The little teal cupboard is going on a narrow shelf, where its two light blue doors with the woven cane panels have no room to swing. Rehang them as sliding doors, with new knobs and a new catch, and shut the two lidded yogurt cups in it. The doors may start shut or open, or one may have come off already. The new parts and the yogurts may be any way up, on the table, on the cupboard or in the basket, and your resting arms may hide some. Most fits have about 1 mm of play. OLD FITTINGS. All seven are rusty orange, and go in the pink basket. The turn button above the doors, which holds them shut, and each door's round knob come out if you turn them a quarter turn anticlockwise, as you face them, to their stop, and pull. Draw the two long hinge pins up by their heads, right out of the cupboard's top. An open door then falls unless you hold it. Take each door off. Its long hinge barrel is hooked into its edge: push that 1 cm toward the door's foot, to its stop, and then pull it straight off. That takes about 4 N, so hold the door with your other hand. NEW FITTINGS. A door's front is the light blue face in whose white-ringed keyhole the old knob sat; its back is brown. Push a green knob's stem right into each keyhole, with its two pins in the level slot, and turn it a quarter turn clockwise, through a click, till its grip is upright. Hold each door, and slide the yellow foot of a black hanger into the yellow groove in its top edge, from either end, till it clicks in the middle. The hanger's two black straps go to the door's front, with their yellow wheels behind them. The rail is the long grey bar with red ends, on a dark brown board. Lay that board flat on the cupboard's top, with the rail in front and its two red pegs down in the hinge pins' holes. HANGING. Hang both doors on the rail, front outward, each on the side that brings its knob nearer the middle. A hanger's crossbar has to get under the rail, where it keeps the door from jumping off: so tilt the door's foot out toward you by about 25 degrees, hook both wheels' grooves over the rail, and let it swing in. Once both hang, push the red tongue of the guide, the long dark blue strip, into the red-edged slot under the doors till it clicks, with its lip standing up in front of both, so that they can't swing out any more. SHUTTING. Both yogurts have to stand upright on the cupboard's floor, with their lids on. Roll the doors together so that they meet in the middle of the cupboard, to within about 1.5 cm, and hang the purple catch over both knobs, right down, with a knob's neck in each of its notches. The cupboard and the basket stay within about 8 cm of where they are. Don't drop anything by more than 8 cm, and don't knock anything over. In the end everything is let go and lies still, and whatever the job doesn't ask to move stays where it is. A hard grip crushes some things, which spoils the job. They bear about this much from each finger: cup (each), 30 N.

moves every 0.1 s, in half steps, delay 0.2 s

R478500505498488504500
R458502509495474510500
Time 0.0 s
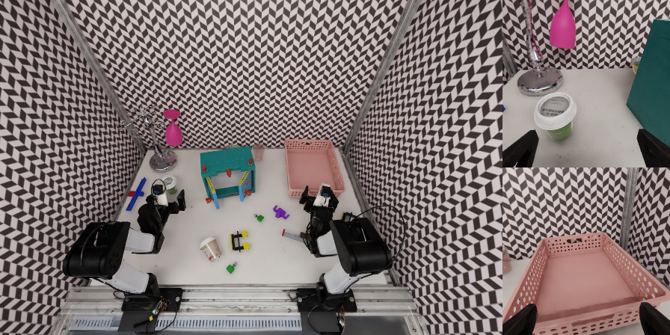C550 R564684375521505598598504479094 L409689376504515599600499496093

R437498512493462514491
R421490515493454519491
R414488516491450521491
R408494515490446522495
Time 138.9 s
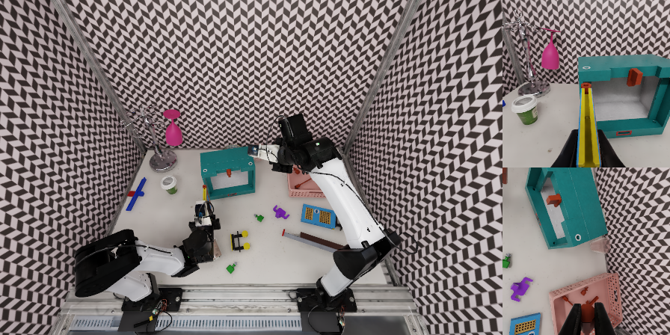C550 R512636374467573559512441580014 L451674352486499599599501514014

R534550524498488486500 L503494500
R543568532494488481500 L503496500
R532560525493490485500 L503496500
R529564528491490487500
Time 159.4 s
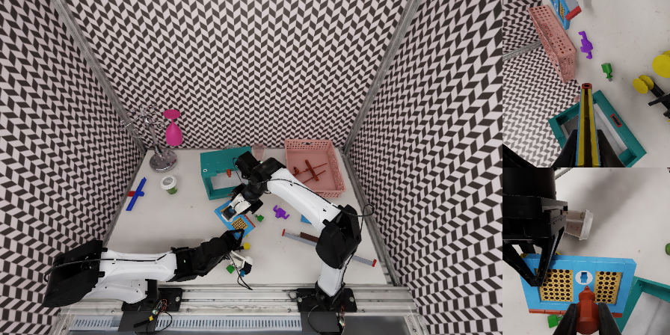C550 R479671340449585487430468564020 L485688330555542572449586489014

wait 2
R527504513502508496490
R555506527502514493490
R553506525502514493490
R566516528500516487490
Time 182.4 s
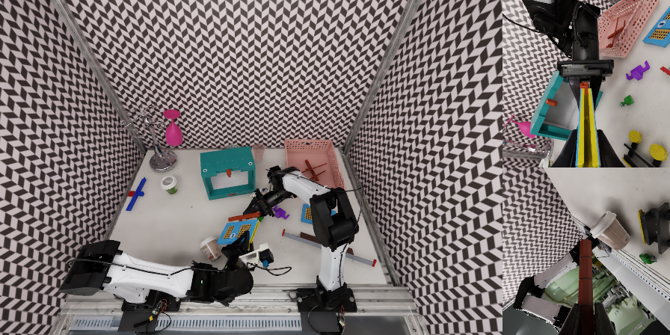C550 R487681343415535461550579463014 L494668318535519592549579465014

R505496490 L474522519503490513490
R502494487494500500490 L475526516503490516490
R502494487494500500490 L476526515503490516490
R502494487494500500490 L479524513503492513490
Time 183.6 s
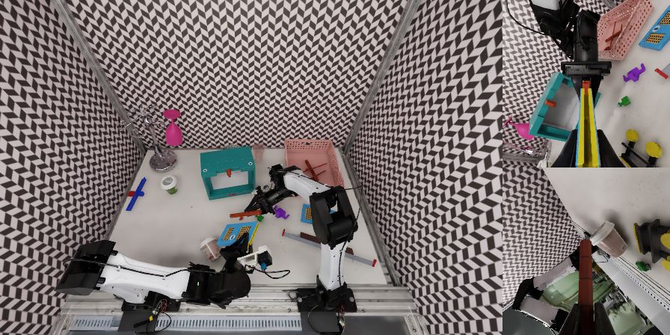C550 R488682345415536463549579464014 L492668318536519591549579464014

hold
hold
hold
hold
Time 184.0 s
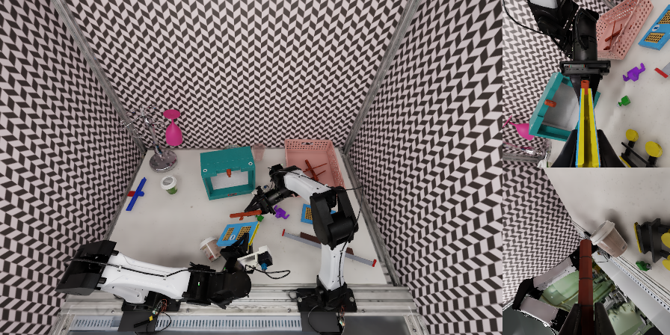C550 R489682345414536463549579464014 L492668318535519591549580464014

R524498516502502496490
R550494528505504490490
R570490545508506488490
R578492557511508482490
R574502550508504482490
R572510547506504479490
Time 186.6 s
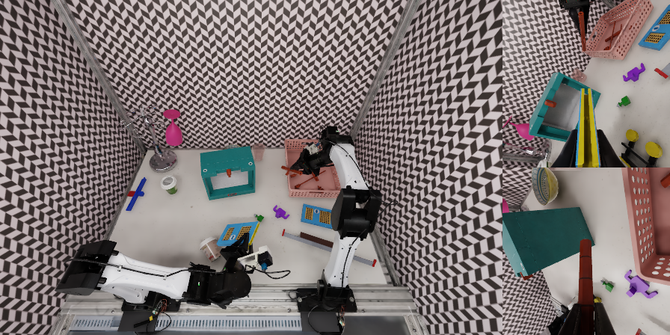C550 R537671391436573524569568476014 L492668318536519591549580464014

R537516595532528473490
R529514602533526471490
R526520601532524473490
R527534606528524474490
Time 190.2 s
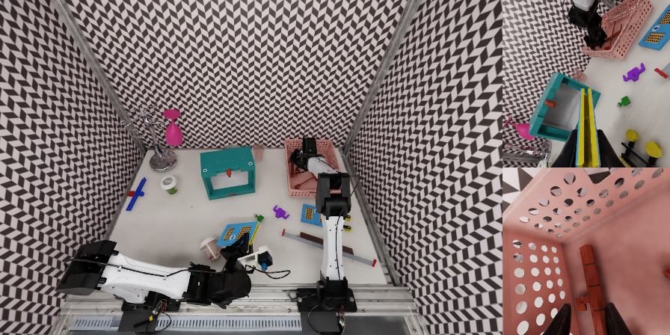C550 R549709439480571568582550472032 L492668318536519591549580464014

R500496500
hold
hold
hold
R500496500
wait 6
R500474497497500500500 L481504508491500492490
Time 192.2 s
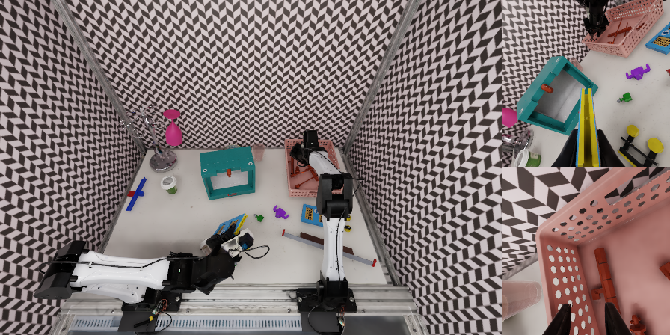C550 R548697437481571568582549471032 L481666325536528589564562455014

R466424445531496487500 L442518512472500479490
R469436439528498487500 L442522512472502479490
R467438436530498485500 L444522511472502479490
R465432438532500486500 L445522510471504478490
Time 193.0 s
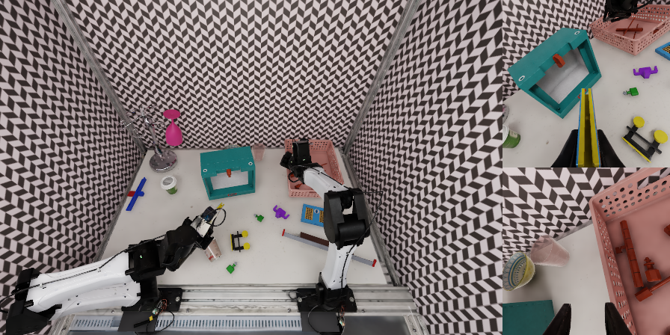C550 R534683414484560578588544484032 L461663334539538584580531449014

R464452436532502486500 L462516501471512475490
R461452439535502486500 L464512501471512472490
R461454439535502486500 L470508502472512471490
R459458440535502486500 L470502505472512471490
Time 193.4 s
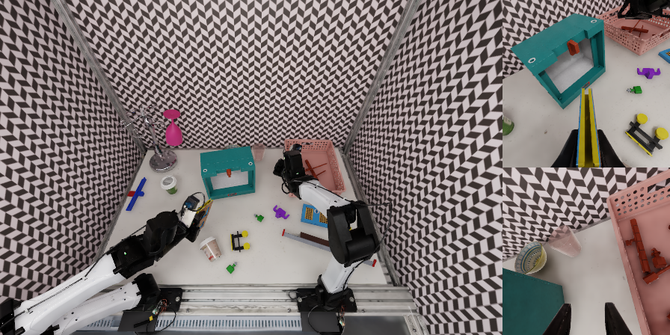C550 R526679403485552584592539492032 L450664338541544580585515449014

R458460441537504484500 L468494506476512468490
R458462444537504484500 L470484508478512469490
R455466447538504486500 L468482512482508470490
R454466450538504486500 L465482514485506473490
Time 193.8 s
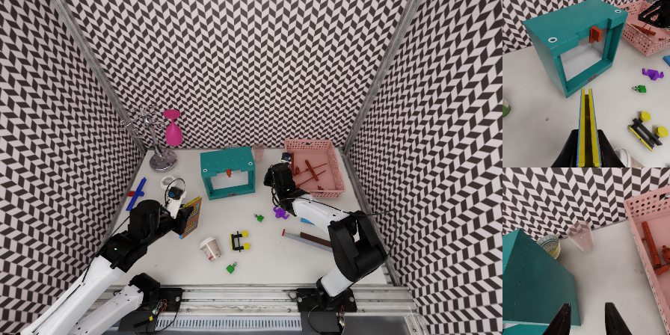C550 R515676392485542589594533500032 L439666343542549576589497454014

R453466451538504486500 L460488518485502476490
R447464456539504487500 L482488507490508482490
R445468463536504487500 L506486495497514487490
R443480467535504486500 L521488487501516492490
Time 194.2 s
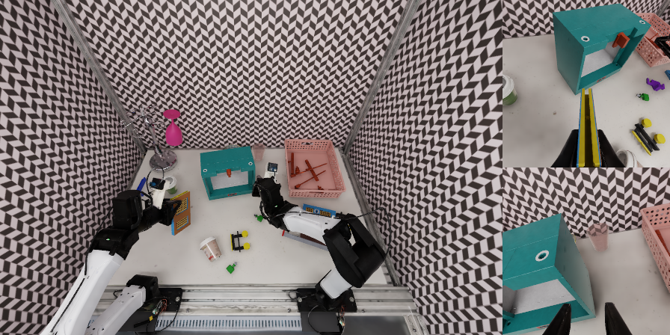C550 R503675383484530594597525508032 L428665349542552575591482462014

R468492478525506489500 L522484486505514493490
R466494482524504488500 L518484490507512496490
R459492485524502488500 L516484491506510498490
R446494486525500486500 L512486492506508498490
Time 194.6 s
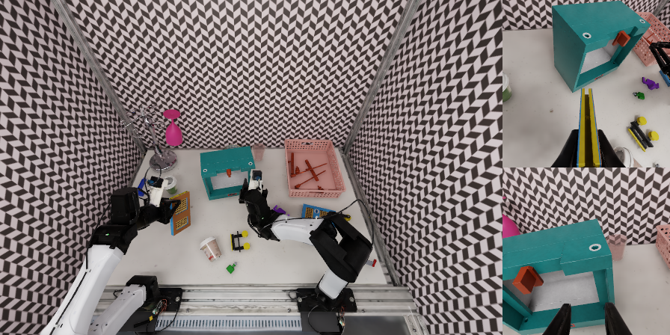C550 R491672378483518597598517514032 L428665348546552572589477460014

R447490487522498489500 L507490496504504499490
R456476498523500493500 L503494497
R468468506521502497500
R470472508519502497500
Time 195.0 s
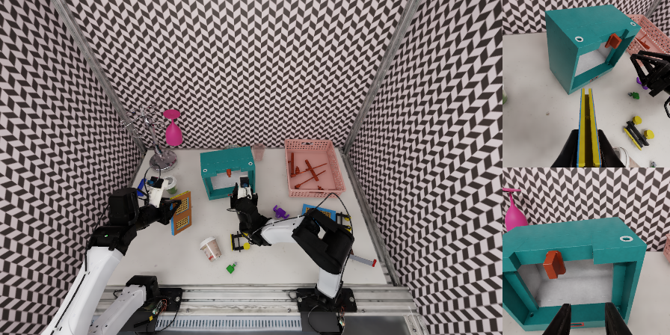C550 R482675376481512598598507518032 L430663348548550572587477457014

R473482502513500497500
R477488501510500497500
R483490501510502497500
R484492500509502498500
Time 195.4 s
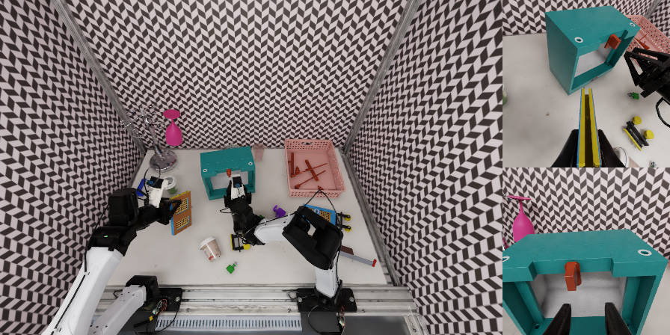C550 R476673377481505598598504519032 L430663347549550572587477457014

R484494500509500498500
R486494499509500498500
R487492500507500499500
R492492499
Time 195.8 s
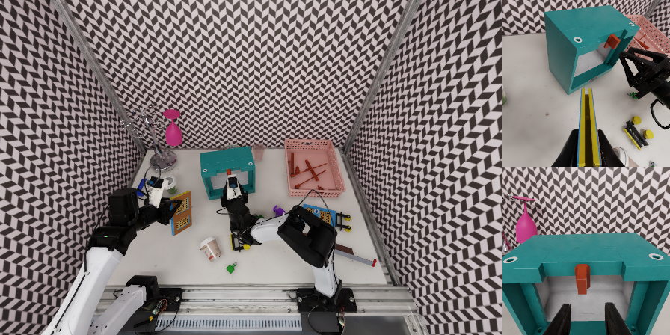C550 R473673377480503598598501520032 L430663347549550572587477457014

R496492498
R500494497
R500496497
R500496497
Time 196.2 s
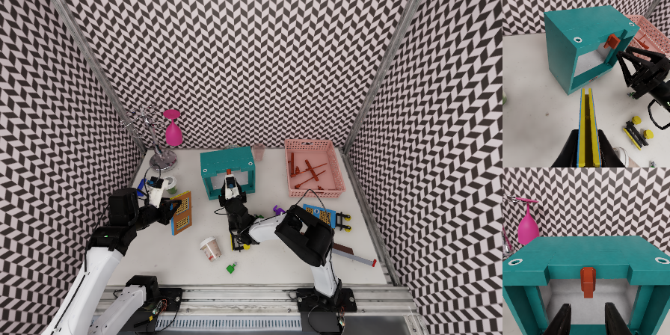C550 R472672378480501598598500520032 L430663347549550571587477457014

R500498497
hold
hold
hold
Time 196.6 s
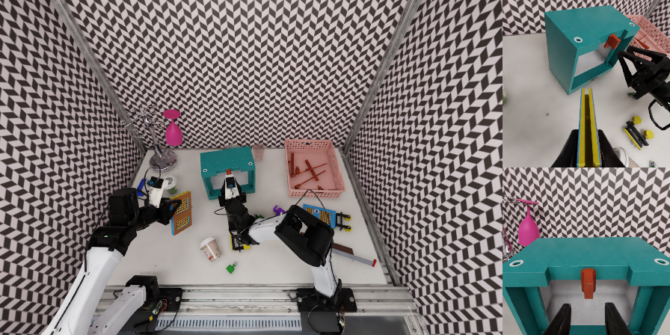C550 R472672377480500598598500520032 L430663347549550572587477457014

hold
hold
hold
hold
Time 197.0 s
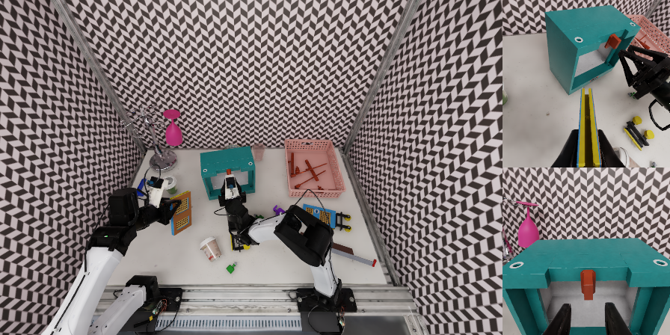C550 R472671377480499598598501520032 L430663347548550572587477457014

R499504511
R497506521
R496504532
R494498536
R497496537
R499498530
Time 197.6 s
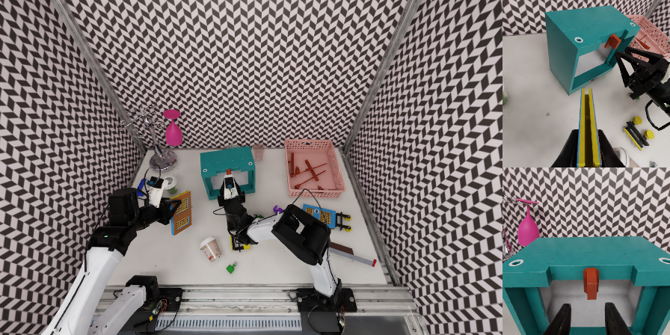C550 R471673379480500598598501520032 L430663347548550572587477457014

R498500525
R497502524
R498500528
R499498530
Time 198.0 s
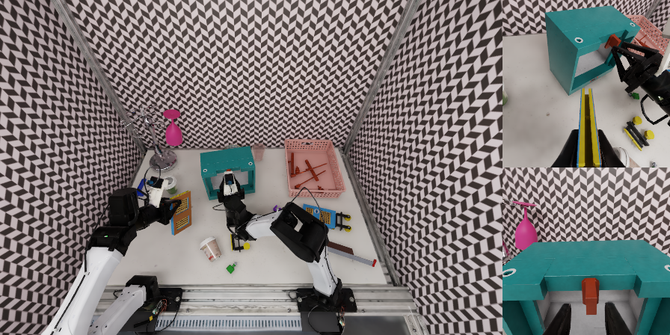C550 R470672382481499598598501519032 L430663347548550572587477457014

R499500527
R500500521
R500502516
R502502512
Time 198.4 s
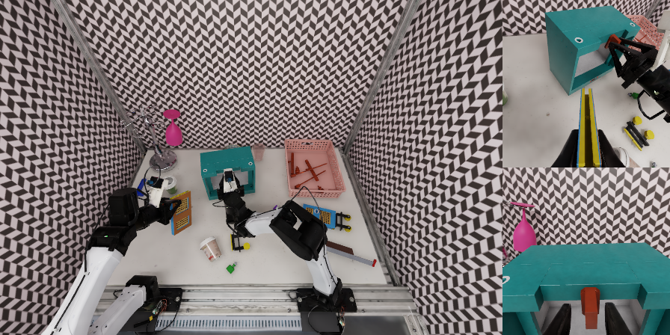C550 R470672385481499598598501519032 L430663347548550572587477457014

R502502512
R502502512499500498494
R502500509499500498494
R500500506500500500488
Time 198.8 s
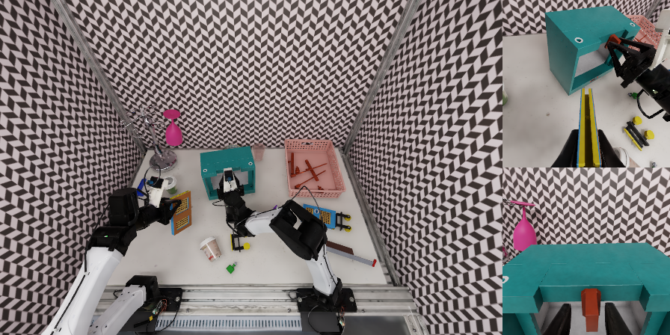C550 R470672386481499598598501519031 L430663347548550572587477457014

R498500501500500500488
R500500500500500500488
R500500500500500500490
R500500500500500500492
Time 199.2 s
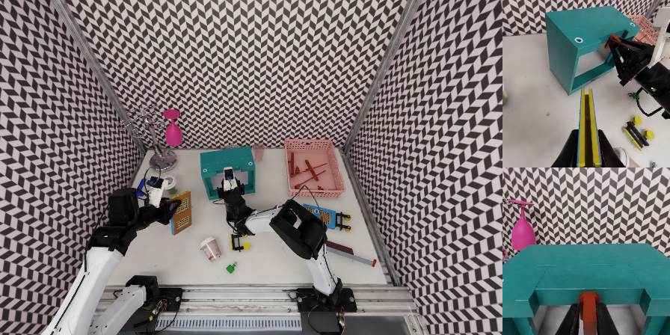C550 R470672387481500598598500519016 L430663347548550572587477457014

R497500497500498500494
R497500497500498500495
R497500497500498500495
R497500497500498500504
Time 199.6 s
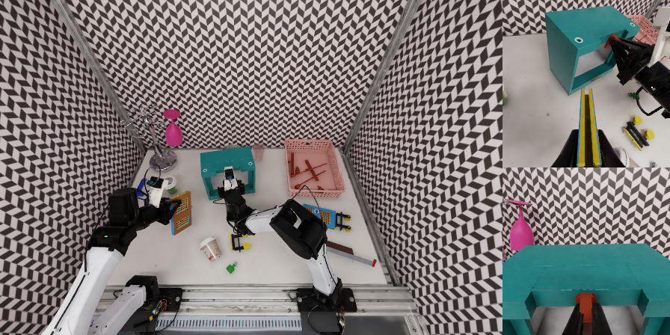C550 R470672387481500598598500519009 L430663347548550572587477457014

hold
hold
hold
R499500498504500483500
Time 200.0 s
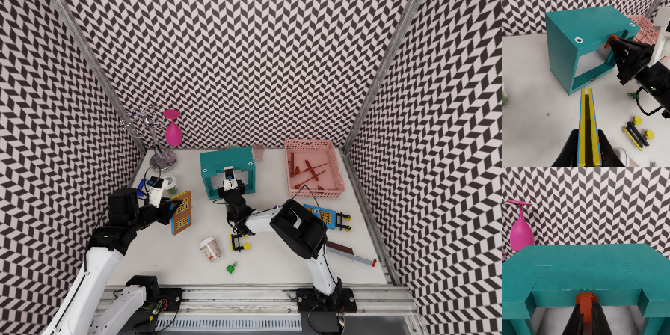C550 R470672387481500598598500519009 L430663347548550572587477457014

R499500498507500465500
R500500500511500446500
R500500500514500433500
R500500500515500422500
R500500500517500415500
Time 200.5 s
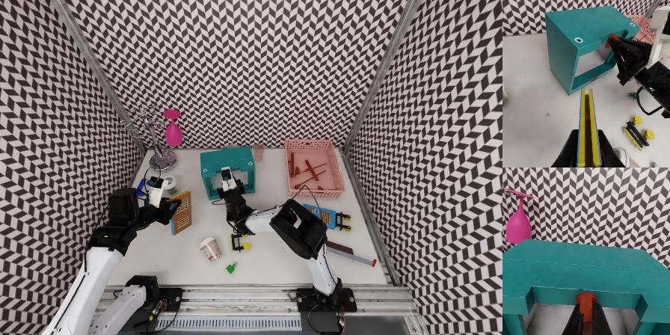C550 R470672387481500598597485518009 L430663347548550572587477457014

R500500500517500412500
R499498498517500409500
R499498498517500409500
R499498498519498408500
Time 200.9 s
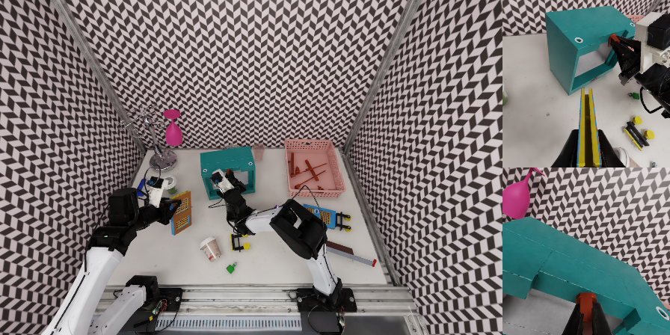C550 R471672387482500598584448515009 L430663347548550572587477457014

R499498498517498406500
R499498498517498406500
R499498498517498406500
R497498497517498406500
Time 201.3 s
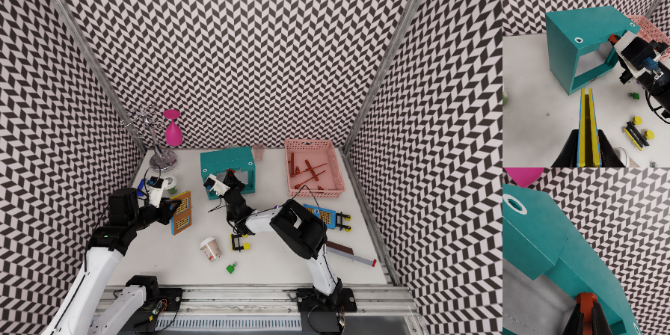C550 R471672387482500598554417509009 L430663347548550572587477457014

R497498497517498415500
R497498497513498423500
R497500497510498447500
R497500497505496466500
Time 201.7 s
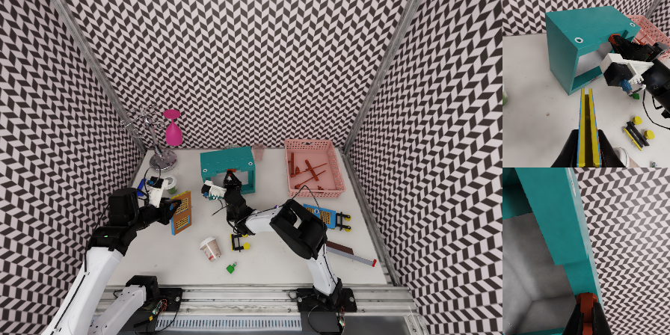C550 R471672387482499598516401502009 L430663347548550572587477457014

R497500497503496482500
R497500497501496489500
R498498488500496494500
R500498479
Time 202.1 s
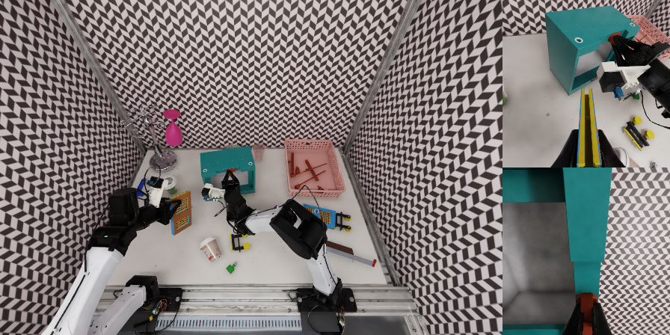C550 R471672387482499598499400499009 L430663347548550572587477457014

R504498471
R510498465
R510500460
R510500457
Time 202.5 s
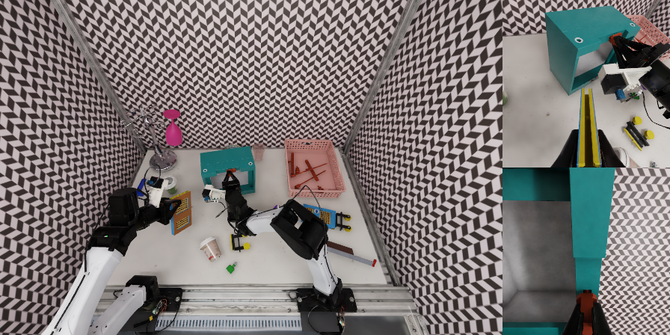C550 R471672386481499598497400498009 L430663347548550572587477457014

R510496468
R514480483502506506500
R516468494504508507500
R517466496504508507500
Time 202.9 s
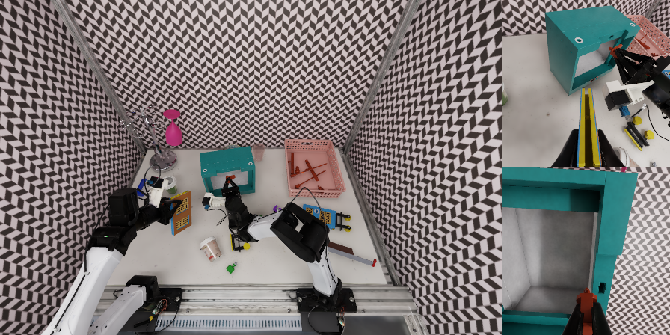C550 R470676381477502597493400501009 L430663347548550572587477457014

R517470496504508507500
R517470496504508507500
R515476495504508507500
R510486497502506506500
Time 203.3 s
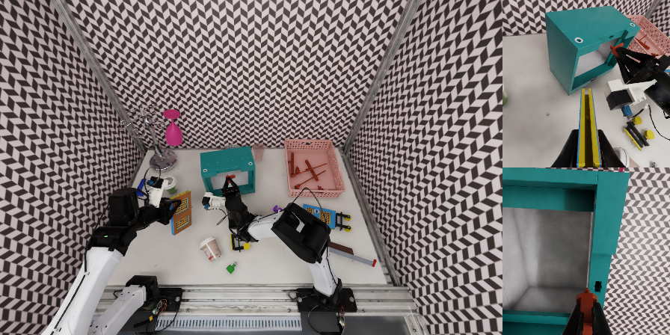C550 R471674380478502597494400500009 L430663347548550572587477457014

R506498498
hold
hold
hold
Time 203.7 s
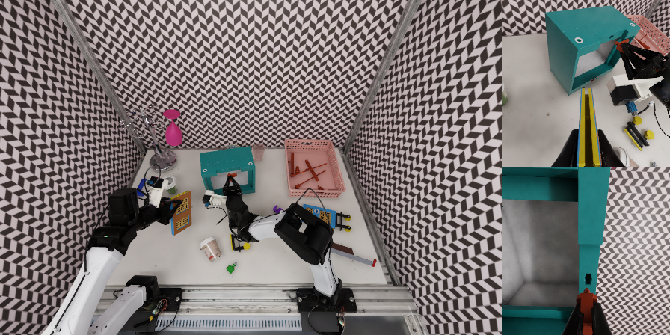C550 R472672380481500598495400499009 L430663347548550572587477457014

hold
hold
hold
hold
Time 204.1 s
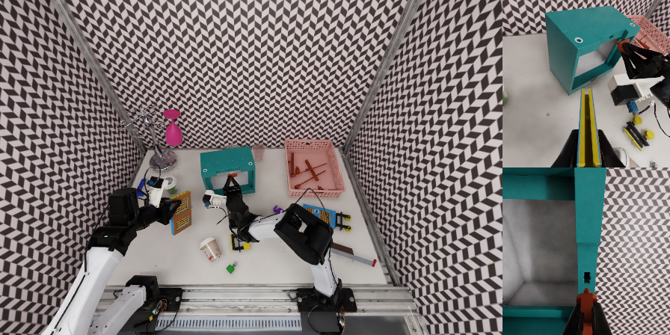C550 R472672380481500598497400499009 L430663347548550572587477457014

hold
R525514492490504501500
R551526483481510503500
R557526483480510504500
R571518484478514505500
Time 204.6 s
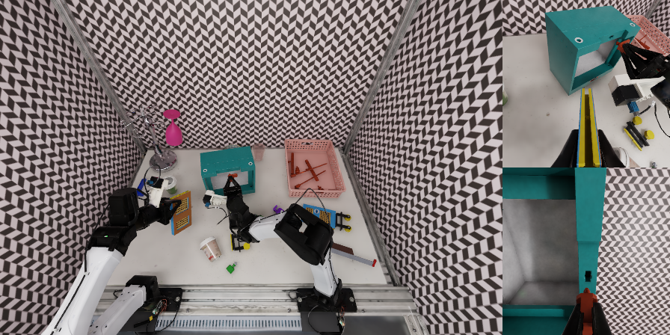C550 R474673379481501598498400501009 L430663347548550572587477457014

R581518486474516506500
R592528482470518505500
R577524492476516502500
R582526498473518502500
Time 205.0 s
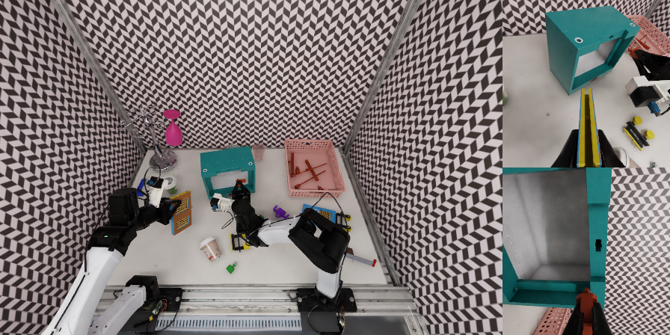C550 R483674375485510598502401511009 L430663347548550572587477457014

R587530500469518500500
R601528498464518501500
R605520503464518504500
R602522505463516506500
